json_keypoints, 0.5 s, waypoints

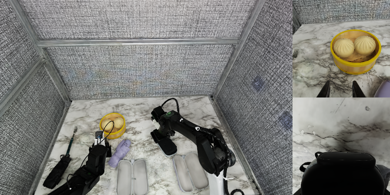R 373 -98 52, 13 7 -99, 44 -90 0, 83. L 327 231 129, 93 10 -36, 7 -99 -9, 31. Camera -64 19 864, 69 -4 -72, -5 -100 1
{"right": {"points": [357.4, -106.6, 171.1, 350.5, -52.3, 52.6, 395.4, -144.5, 52.1]}, "left": {"points": [216.2, 218.7, 172.8, 329.1, 205.7, 126.6, 325.5, 255.9, 131.4]}}

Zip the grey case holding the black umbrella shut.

{"right": {"points": [348.9, -108.2, 214.3, 364.8, -72.8, 96.7, 377.8, -133.0, 96.4]}, "left": {"points": [184.7, 167.3, 185.2, 296.4, 154.1, 136.4, 292.8, 203.7, 140.4]}}
